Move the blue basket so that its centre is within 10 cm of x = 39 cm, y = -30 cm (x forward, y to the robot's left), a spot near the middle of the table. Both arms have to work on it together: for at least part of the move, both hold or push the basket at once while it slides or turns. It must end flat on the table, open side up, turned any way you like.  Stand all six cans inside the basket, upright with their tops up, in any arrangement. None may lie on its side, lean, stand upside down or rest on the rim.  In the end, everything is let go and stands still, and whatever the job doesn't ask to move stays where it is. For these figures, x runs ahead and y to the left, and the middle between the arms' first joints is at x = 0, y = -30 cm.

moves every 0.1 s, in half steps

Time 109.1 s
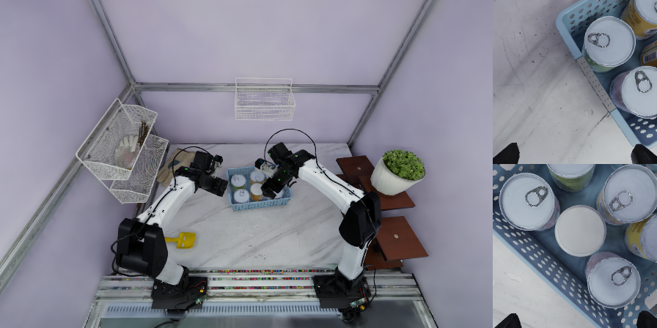C551 R528684369474595520560500580086 L470684373520587545591501458085

hold
hold
hold
hold
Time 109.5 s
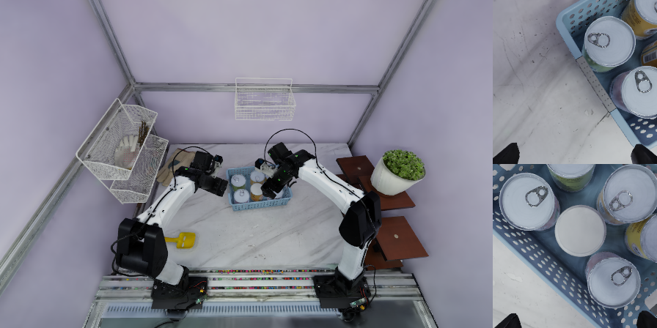C551 R528684369474595520560500580086 L470684373520587545591501458085

hold
hold
hold
hold
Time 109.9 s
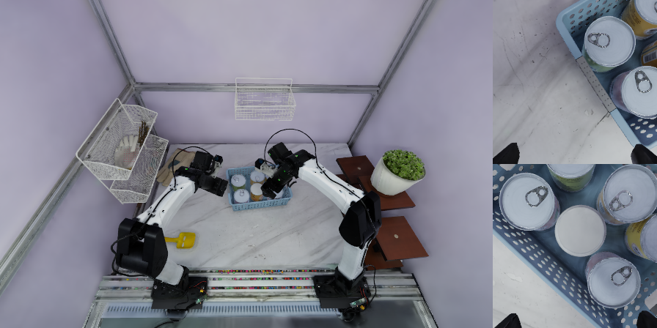C551 R528684369474595520560500580086 L470684373520587545591501458085

hold
hold
hold
hold
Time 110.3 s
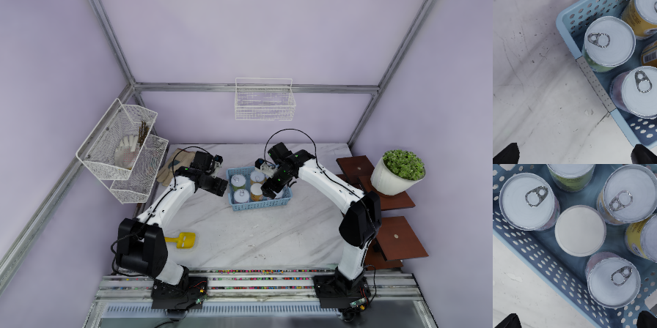C551 R528684369474595520560500580086 L470684373520587545591501458085

done
